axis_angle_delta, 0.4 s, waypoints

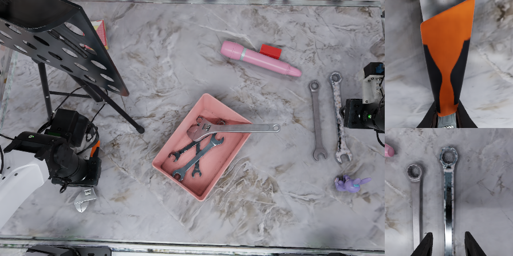R 387 -391 68, 41 0 -91, 0 -100 -1, 38. L 203 271 26, -11 0 -99, -1 -100 0, 22. Camera 149 0 755, 26 2 -97, 3 -100 -1

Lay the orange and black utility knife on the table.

right position: 0.0 0.0 0.0; rotation: 0.52 0.56 0.65 0.1; gripper: 3.8
left position: 0.3 0.3 -0.5; rotation: 0.26 -0.80 0.55 0.8; gripper: 0.0
